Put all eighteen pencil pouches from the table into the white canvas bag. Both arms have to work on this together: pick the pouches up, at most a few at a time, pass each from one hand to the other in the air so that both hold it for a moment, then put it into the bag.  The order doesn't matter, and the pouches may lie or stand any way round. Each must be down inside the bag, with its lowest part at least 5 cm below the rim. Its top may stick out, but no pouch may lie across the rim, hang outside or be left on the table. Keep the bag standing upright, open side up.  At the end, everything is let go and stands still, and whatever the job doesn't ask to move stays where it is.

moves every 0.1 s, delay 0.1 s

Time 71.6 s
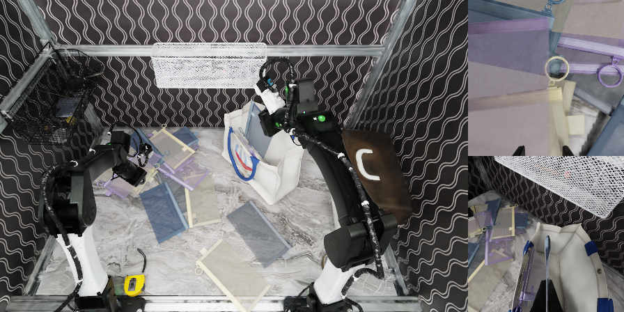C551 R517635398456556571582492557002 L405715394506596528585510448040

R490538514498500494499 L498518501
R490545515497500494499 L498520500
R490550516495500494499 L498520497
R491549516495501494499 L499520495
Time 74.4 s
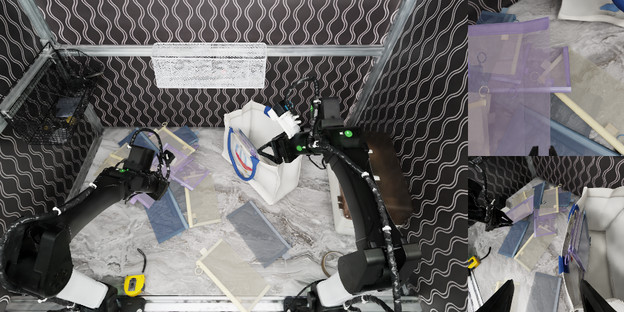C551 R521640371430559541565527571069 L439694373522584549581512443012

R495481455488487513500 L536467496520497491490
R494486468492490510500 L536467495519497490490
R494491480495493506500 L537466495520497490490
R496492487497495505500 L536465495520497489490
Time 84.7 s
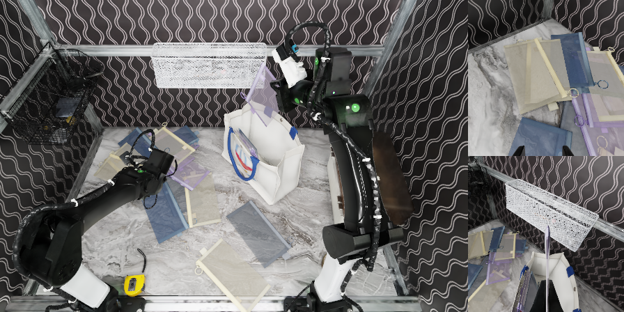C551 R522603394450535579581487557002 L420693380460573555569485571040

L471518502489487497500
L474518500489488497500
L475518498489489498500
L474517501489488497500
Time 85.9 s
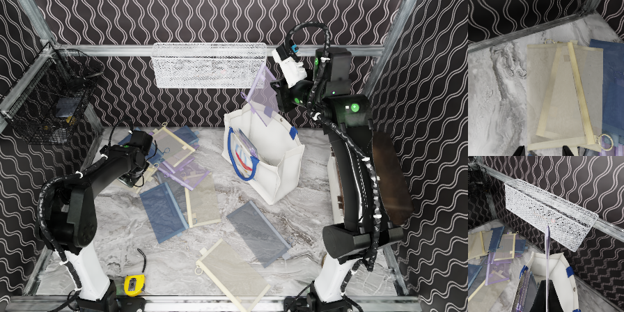C551 R523604394450535579581487557002 L403699389456583534546489588040

R501497498 L485512493492493500500
R500496498 L488512492492494500500
R500496498 L491511491493496501500
R500496498 L492510489493497501500
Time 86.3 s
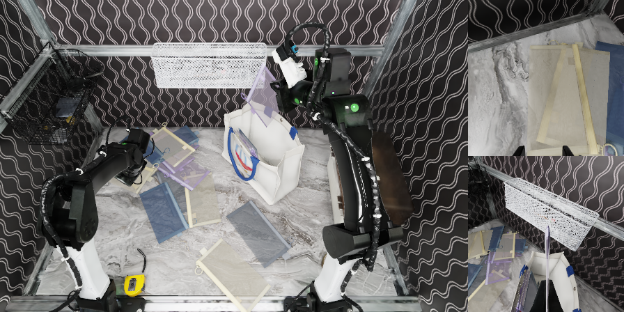C551 R523604395450536579581487557002 L401700390456584531543489590040

R500497498 L493510489493497501500
R500497498 L493510489493497501500
R500497498 L492509489493497501500
R500498499 L493508491494497501500
L495505494496498501500
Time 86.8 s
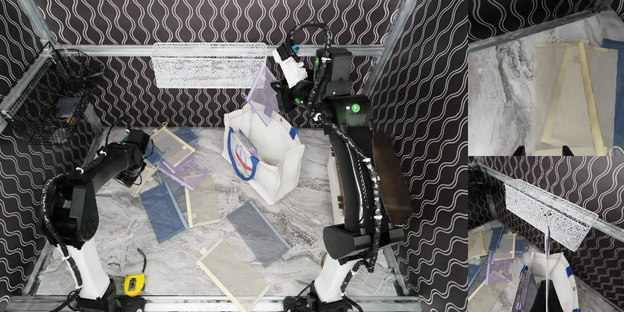C551 R523603394450535579581487557002 L400702389456585527542493591040

L498501497
hold
hold
hold
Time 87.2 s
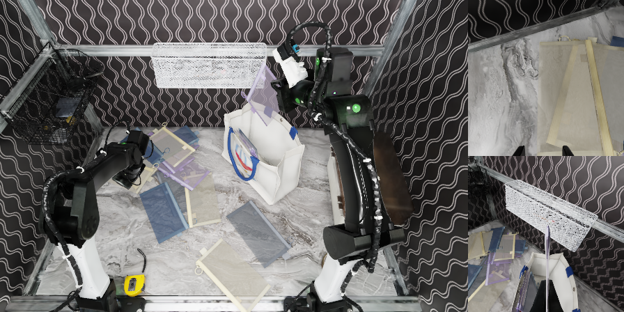C551 R523603394450535579581487557002 L399702388455586524541495591040

hold
R500502501
R500502501
R500502501
R497515504497501499498 L491510502504500504500
R495528508495501497498 L483520502508499507500
R494540511493501496498 L477530501509498508500
R492542512493501495498 L475529504509499508500
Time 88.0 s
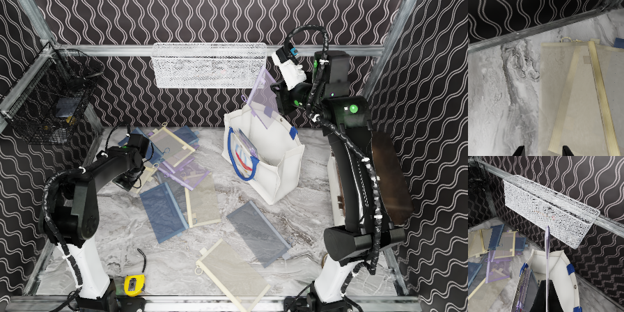C551 R523608395451538578581488557002 L397707387452584525540495592040

R491539511495501495498 L480521513510500505500
R491535510497501495499 L485520516508501504500
R491535510497501495498 L491521511505501502500
R492535509498501495499 L495521506503501502500
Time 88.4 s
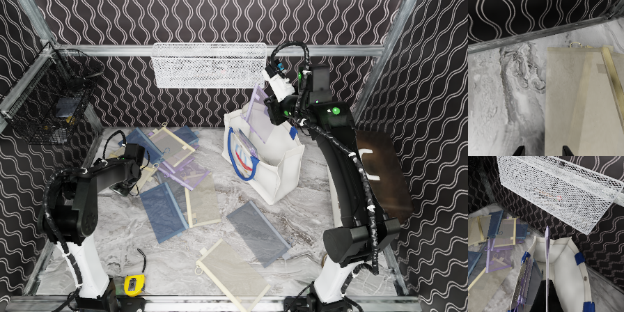C551 R520623398453549574581490558002 L391714388448580530538491592040

R493534509498502495498 L497520502
R493537510497502495498 L497518501
R493535510497501494498 L497519500
R492538510496501494498 L497520499
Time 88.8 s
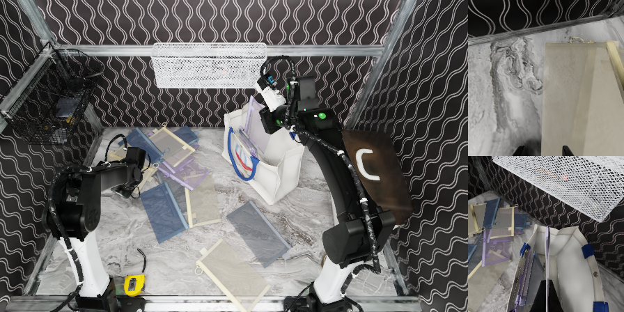C551 R518634400456555571581490557002 L390719390447579532538488592040

R492544511495501494499 L498520496
R492552512493501494499 L499519493496502499500
R492557513492501493498 L500519490494502499461
R493557512492501493498 L500519489494502499461
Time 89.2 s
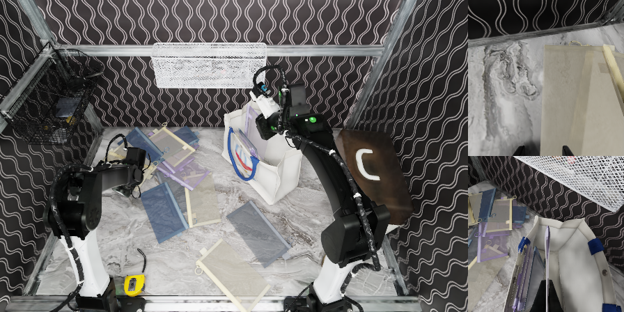C551 R516644402459560569581489557002 L389719393446576535538485591028

R493553511493501494498 L501519488494502498484
R493550509494501494498 L501519487493502498491
R494546508495501494498 L501504487493502498491
R494544508495500495499 L502488488493502498491
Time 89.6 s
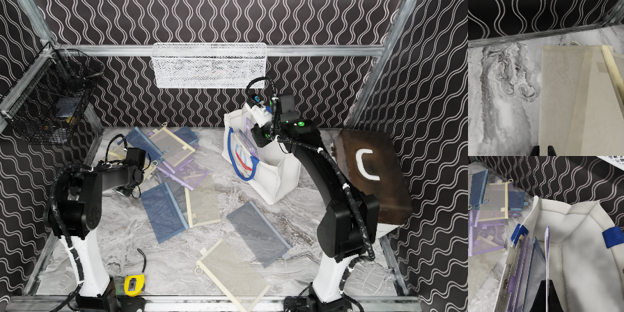C551 R515657404463566565582489557002 L389719393445575536538484591010

R495534506496500496524 L504475486493502498491
R496525504497500497524 L507462485494502498491
R497519502498500497517 L515451485498501498491
R497516501498499498500 L521443489
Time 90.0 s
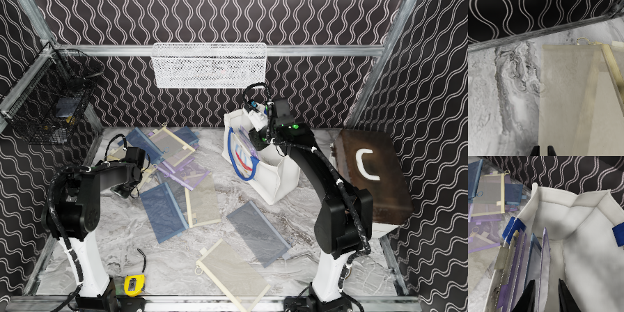C551 R514662406465568564582489557025 L389717388446579529539493592010

R501506493499499500500 L526445492508506500492
R504495486501498503500 L529451491512512503492
R507481479503498505500 L529460488515517505492
R508461475507497508500 L529465488516520507492
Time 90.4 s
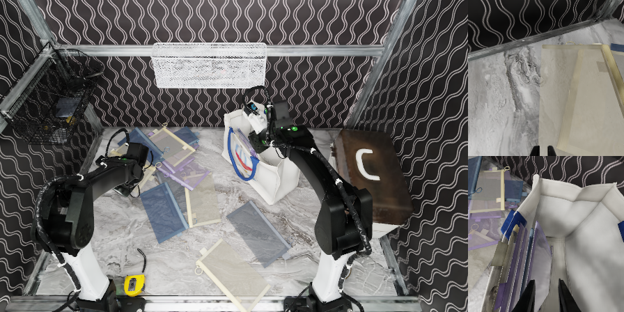C551 R514665404465569563581490557025 L397706383449579534546492588010

R507453471509497511540 L530464494519521508492
R506457468507497512540 L531460499522522509492
R503471464500495513526 L532458500524523508492
R499481462494493515506 L533457500525523508492
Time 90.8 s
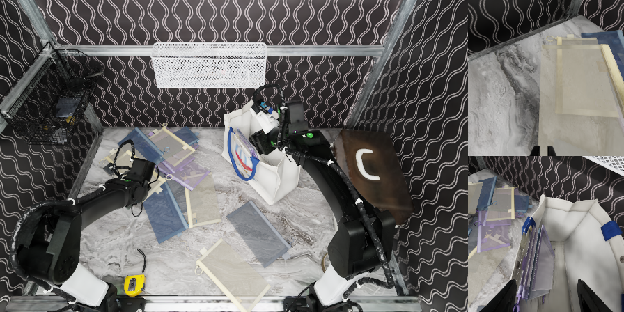C551 R517652395458560568581491558065 L406703375454572552566489574010

R498491457489492516500 L533456500525522507492
R496498452486492516500 L534456500525522507492
R495499448485491517500 L534456499525522507492
R494497447485491517500 L535456497525522506492
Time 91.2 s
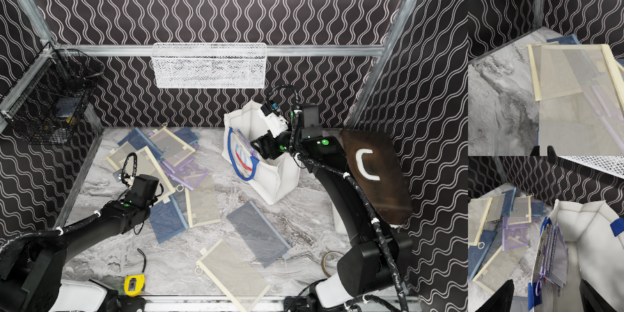C551 R518647385446556562578505563069 L416698370465561572584485553010

R495497447485491517500 L536455496524522505492
R494497447485491517500 L536454495524522505492
R494498447485491517500 L536454494524522504492
R494497448485491517500 L537455492524523504492
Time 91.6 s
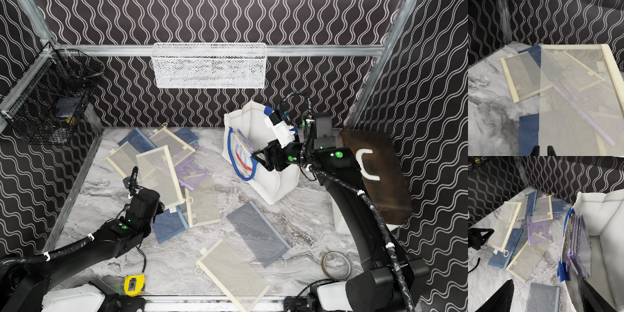C551 R517644371434553553571522567069 L426694365481548586595487528010

R494497448485491517500 L538455491524523503492
R494496448485491517500 L539454490524524502492
R494497447484491517500 L541453489523525501492
R494496447484490517500 L541453487523525501492
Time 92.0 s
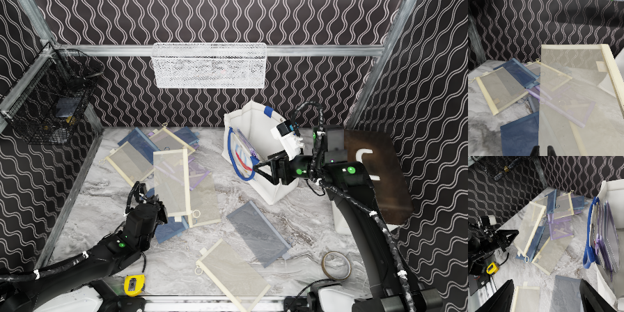C551 R517642357423547543562538569069 L435689360499535594600494503010

R495496447484490517500 L542453485523526501492
R495496448484490517500 L542454484523526501492
R495499461486492513500 L541454483522526501492
R496500475489494509500 L541453481522527500492
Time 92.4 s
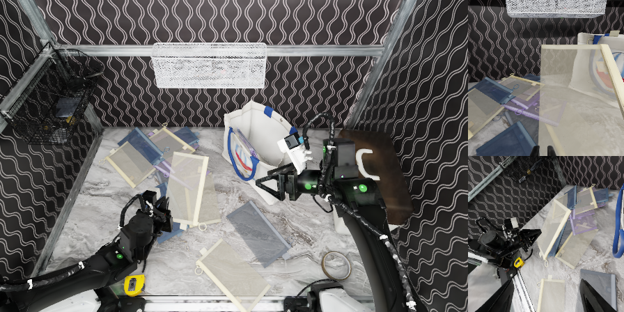C551 R516639344414539534551553568069 L445685355521524595598502478010

R497502487491496506500 L542452479522527499492
R498505492492498504500 L542453478522528499492
R499506494493498503500 L540455478521527499492
R499506494494498502500 L535457479520524498492
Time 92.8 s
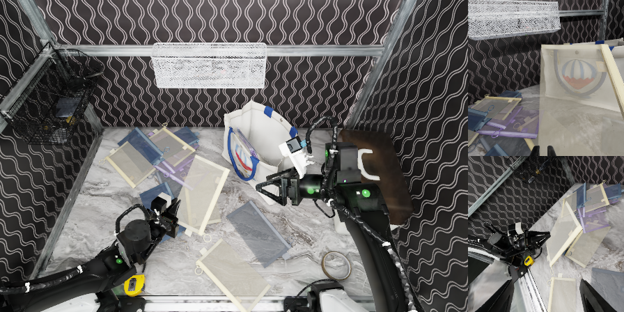C551 R516639341411536530546558568069 L456680351542516589589513456009

R499504495496499502500 L530459480518521497492
R499503497497499501500 L522463484515516496492
R500502498 L519465486514513495492
L518465487513512494492
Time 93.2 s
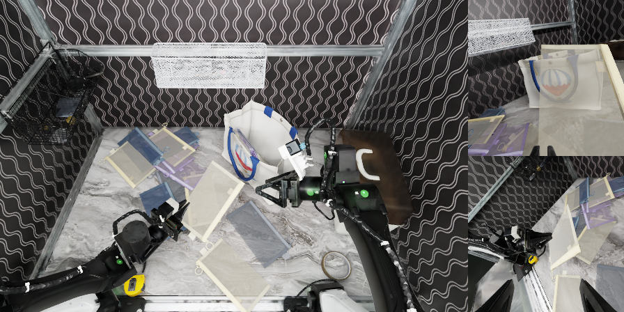C551 R516640339411536527544562565069 L462677347556511582579521443009

L517464487513512494492
L516464488512511493492
R500498501 L515463489512510493492
L515462489512510492492
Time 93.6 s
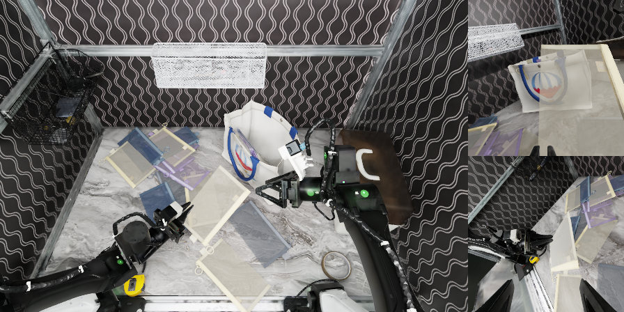C551 R516640339410536526544562565069 L465677345563510577574525437010

L515461489512510492492
L513461491511509491492
L511461492511507491492
L509460494510505490492
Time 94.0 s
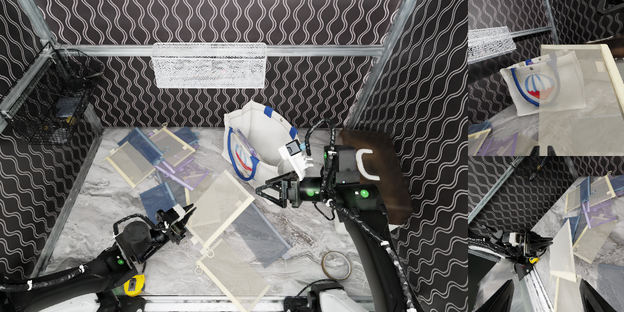C551 R516640339410536526544562565069 L467677344567511574569528433010

L508460495510504490492
L507460495509504489492
L507460496509504489492
L505463496509503490492
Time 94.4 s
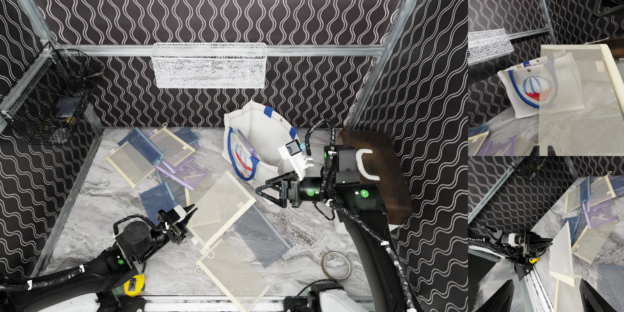C551 R516640339410536526544562565069 L468675343568509572568529432010

L503471497507502492492
L501483498504501495492
L500494499
hold
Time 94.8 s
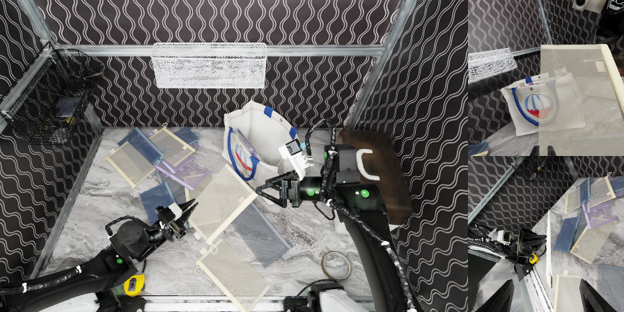C551 R516640339410535527544562565069 L470667342570498571569528433010

L499502500
L499503500
L499503501
L500503501
L500503501
L500503501
L500503501
L500503501
L500503501
R487505504 L500503500
R474510508 L500503500
R463516511 L500503500
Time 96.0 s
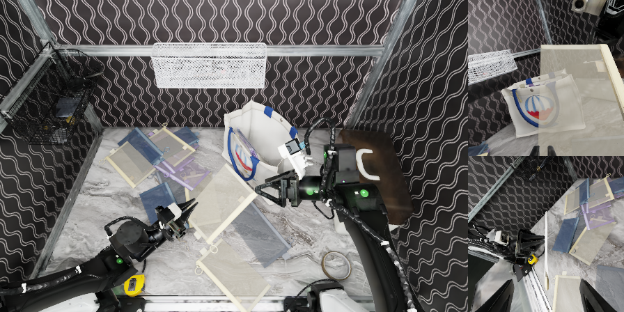C551 R514640340410536527544561566069 L470666342570497571569528433010

R462520516498503501500 L500503500
R463519520498505501500 L500503500
R463517522499506501500 L500502500
R475512518499506501460
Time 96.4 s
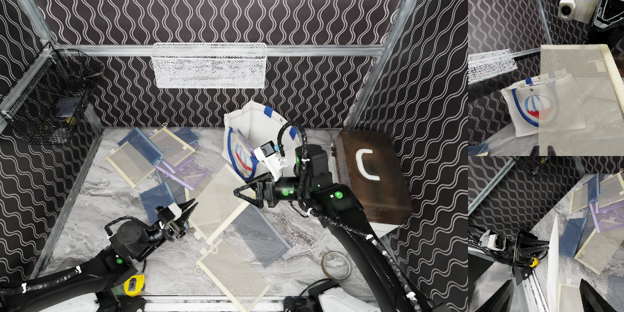C551 R501645342410536523542561568069 L470667342570498571569528433010

R488507513499505501460
R498503509499505501460
R500504504499503501470
R500505502498502501479
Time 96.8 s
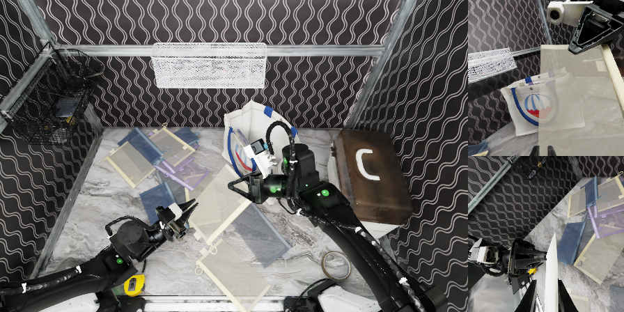C551 R496646345411536527544560567012 L470667342570498571569528433010

R498505499
R499505499
R499503499
R499501498 L501497499
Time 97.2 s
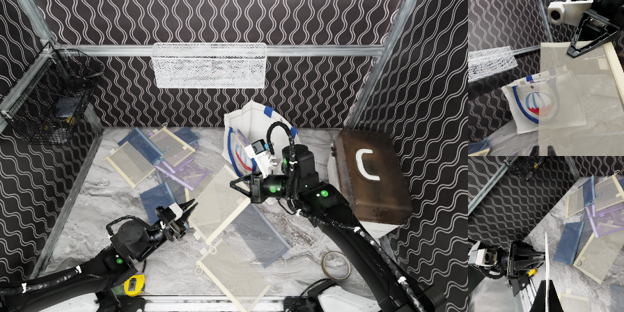C551 R496647346411536528545562565003 L469668343570500572569529433010

L501496499
L501496499
L501496499
L501496499
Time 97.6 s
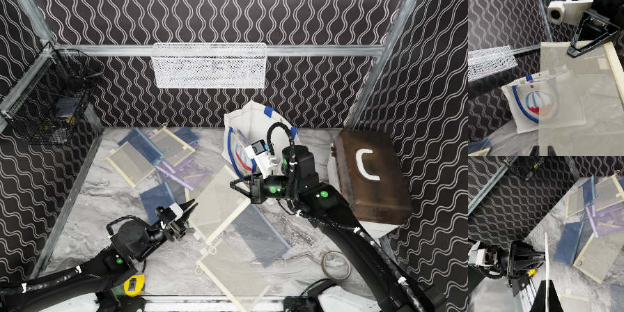C551 R496648346411536528545562565002 L469668343570500572569529433010

L501496499
L501496499
L501496499501501498524
L501496499501501498524
L500498499501501499519
R502500502 L498505502
R503500503 L497508503498497503500
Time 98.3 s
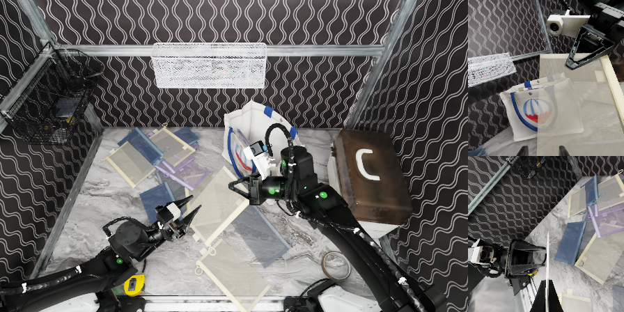C551 R495647345410535527544562566002 L470665342572495569568527432033

R503500503 L498509503498497503500
R505487507503503497498 L487510493498498503500
R507474511506505494498 L476510484498498503500
R509461516510506492498 L468513490495494502507
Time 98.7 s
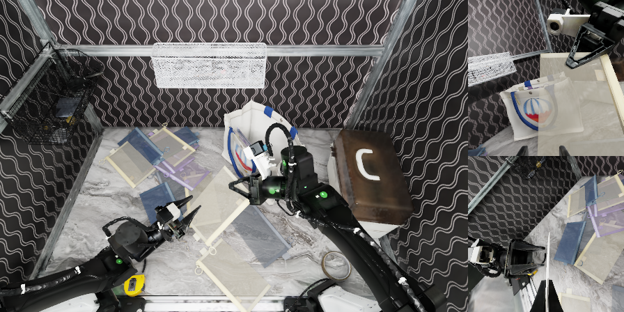C551 R496646345411536527545560566002 L469665341572495570568527432033

R511456518511508491498 L468519502490490501507
R513462517510508490498 L472531521482485502500
R514468517508509489498 L473540531476482502500
R515471518508509488498 L472536536476481500500
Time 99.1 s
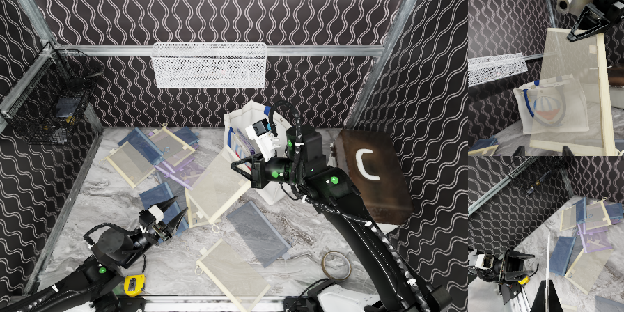C551 R497630350414536537551548571002 L460664340565496576575521437040

R515470519508510488498 L472527538477480497500
R517471521509510488498 L472518538479480495500
R518472522509510488498 L473514537481480493500
R521476526509511487498 L472515536481480493500
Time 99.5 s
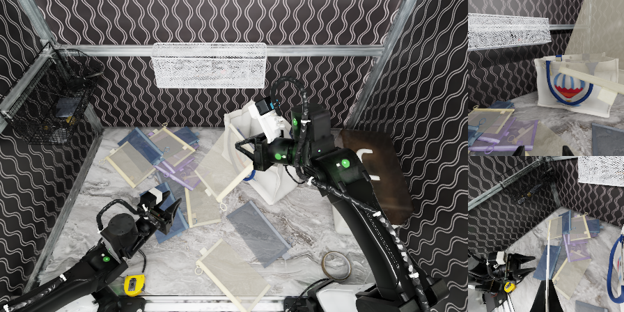C551 R500618356421538548560535572002 L452673352549514586586507450040

R522478528509511487498 L472516536481480494500
R524483531509510487498 L472517535481480494500
R525486533509510488498 L472514535482480494500
R525490535508509488498 L472516534481480494500
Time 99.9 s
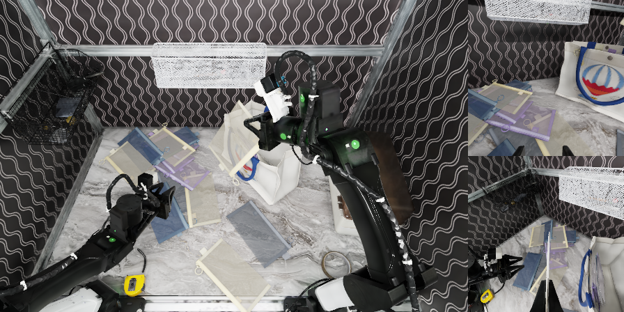C551 R506608365429539559569519570002 L445678364532529590595494468040

R525492536508508489498 L471518534480480494500
R525495537509508490498 L470519533480479494500
R526498538509508490498 L470520532480479494500
R525497538509507490499 L470521530479479495500
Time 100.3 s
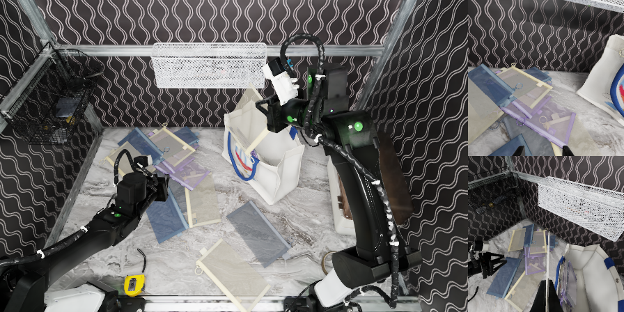C551 R513605377438539568576506565002 L438682377517544588598483489040

R524493540511507491498 L470521528479479495500
R524493540511507491498 L470522526478478495500
R524493540511507491499 L470523524477478496500
R517491529509505494498 L469524523478479496500
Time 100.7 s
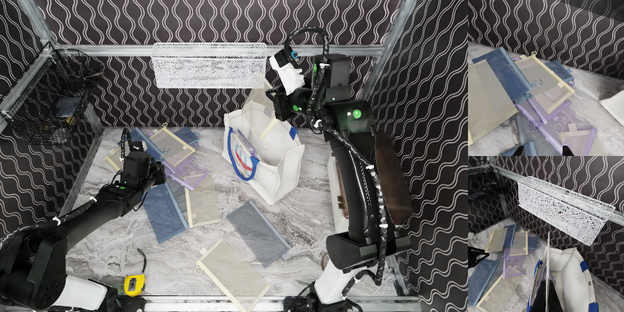C551 R520605389446538575580494560002 L431685389504558581596477512040

R511492517507503496499 L468525522478480497500
R505494506504502498498 L467526521479481497500
R504493503503502499499 L468526521479482498500
R503493502503502500499 L469526521479482498500
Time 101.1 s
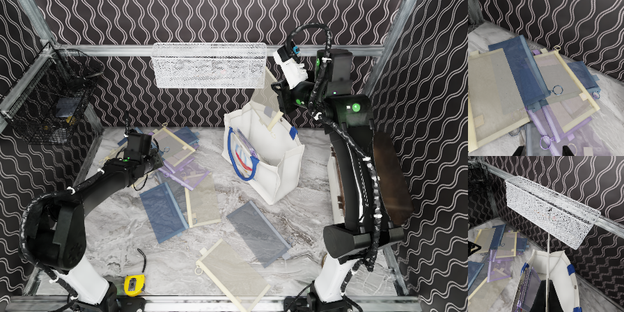C551 R523605394449537578581488558002 L423690401493571570591475534040

R503493502502502500499 L469526520478482497500
R502495502 L477521507483487499500
R502497502 L478522502482488499500
R501503502 L480521499482489499500
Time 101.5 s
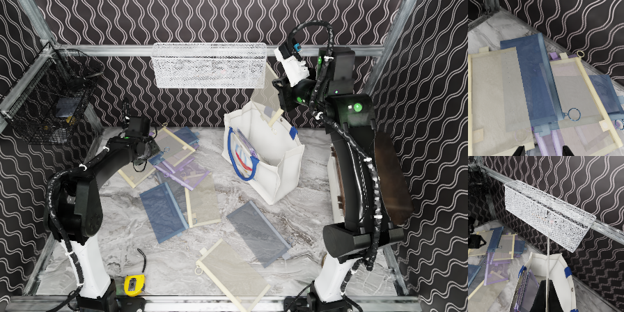C551 R524602394450534580581486557002 L416694412487580558583477550040

R500506502 L480518507483488498500
R499506502 L482518499486491499500
R500505501 L484520493485492499500
R500504500 L487518491486493500500
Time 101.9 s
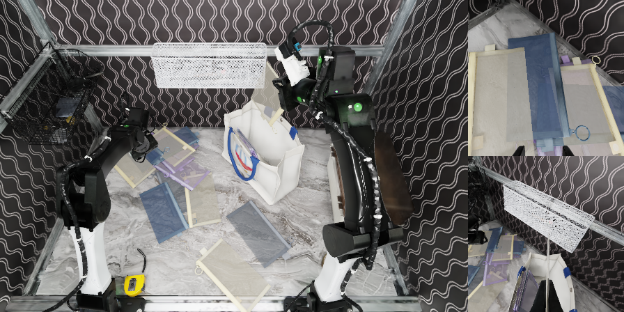C551 R524602395451534580581486556002 L412696417484585550578480560040

R500503500 L489515497488494500500
R499503499 L488516495488494500500
R500502499 L488516493488494500500
R500502500 L488515493488495500500
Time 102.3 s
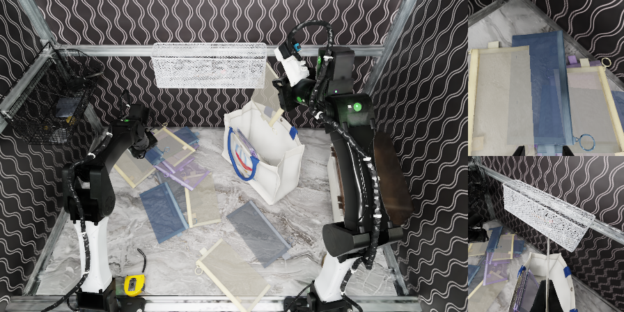C551 R524603395451535580581486556002 L411697420483588544574482565040

L488515493489495500500
L489515493489495500500
L490515490489496500500
L492514488490497500500
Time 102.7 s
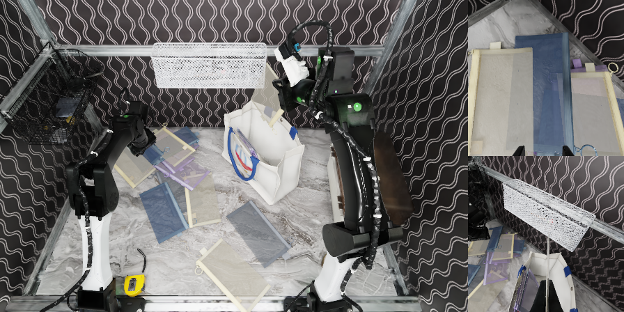C551 R524603395451535580581486556002 L409698422482590541572483568040

L493513486491498501500
L494511487492498501500
L494510489493499501500
L494510489494499501500
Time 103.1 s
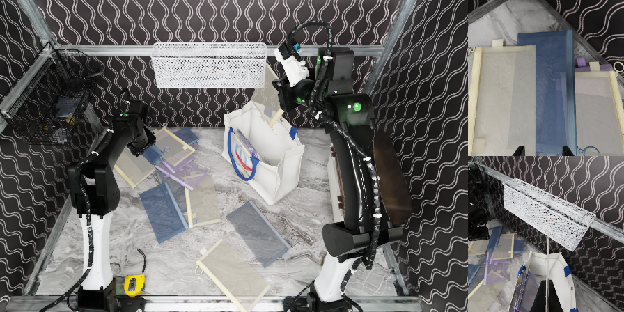C551 R524603395451535580581486556002 L409699422482591538571485569040

L494509491494499501500
L495508493496499501500
L497506495497500501500
L499503498
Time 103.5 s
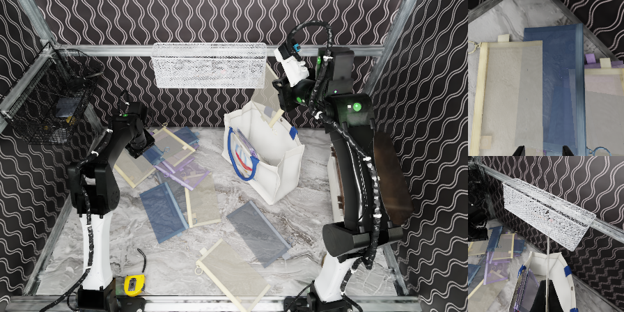C551 R524603395451535580581486556002 L407701420482592534570488570040

hold
hold
R497513503498500499498 L499514499502499507500
R494526506496500497498 L499527500503498514500
R493534508495501496498 L498532502504498514500
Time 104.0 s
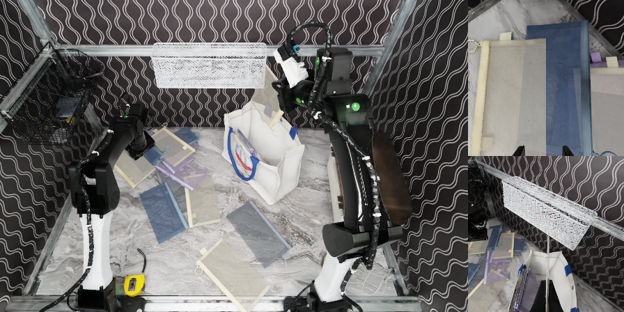C551 R524607396451538578581488557002 L406706418479593531570492571040

R493527506498501496498 L499520513509499512500
R492517505502501496498 L499511520511499507500
R494513504503501496498 L496512519509499504500
R494511504504501496498 L497513515507499503500
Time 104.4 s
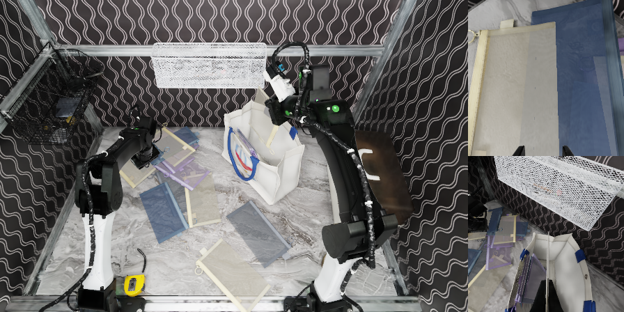C551 R521625400453551572581492558002 L406715418469590532570499571040

R494512504503501496498 L498516510505499502500
R494514505503501495498 L498519506
R494516506502501495498 L500523503
R493520507502501495498 L501528500
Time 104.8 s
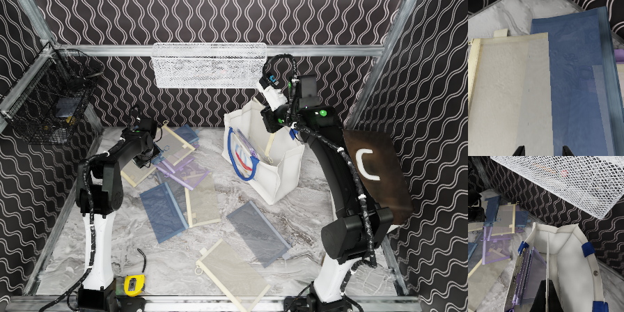C551 R519636402456557570581492558002 L405716421467586538570495572040

R493524509500501494498 L501532497497501499500
R493528510500501494498 L501532495496501499500
R494530511499501494498 L502531493494501499500
R494535511498501494498 L502531490493501499461
